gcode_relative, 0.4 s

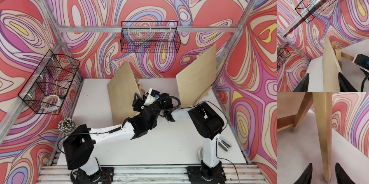R 464 -9 96, 76 57 -31, 65 -68 35, 42. L 331 55 285, 97 25 -7, 17 -81 -56, 49. Camera -130 62 879, 64 0 -77, -1 -100 -1

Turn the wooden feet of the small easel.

T1 G91 G1 X0.0 Y0.0 Z0.0 A0.0 B0.0 C0.0 S42.1
T2 G91 G1 X-0.3 Y-19.6 Z-17.3 A3.8 B1.1 C0.0 S49.9
